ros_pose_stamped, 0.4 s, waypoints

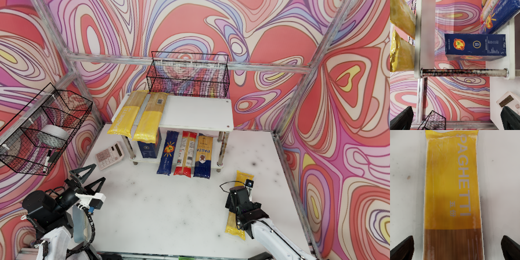R 256 -280 49, 59 -20 -78, -32 -95 1, 93. L 263 318 229, 86 -51 -1, -1 -1 -100, 94. Camera -61 -64 861, 68 2 -74, 5 -100 2
right_pose: {position: {x: 0.2563, y: -0.2801, z: 0.0493}, orientation: {x: 0.933, y: -0.150, z: 0.323, w: 0.057}}
right_gripper: {position: 0.0932}
left_pose: {position: {x: 0.2629, y: 0.3181, z: 0.2294}, orientation: {x: -0.356, y: 0.614, z: -0.614, w: 0.346}}
left_gripper: {position: 0.0936}

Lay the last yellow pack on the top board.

right_pose: {position: {x: 0.2645, y: -0.2819, z: 0.0137}, orientation: {x: 0.937, y: -0.133, z: 0.320, w: 0.051}}
right_gripper: {position: 0.0938}
left_pose: {position: {x: 0.2630, y: 0.3181, z: 0.2294}, orientation: {x: -0.356, y: 0.615, z: -0.613, w: 0.346}}
left_gripper: {position: 0.0938}
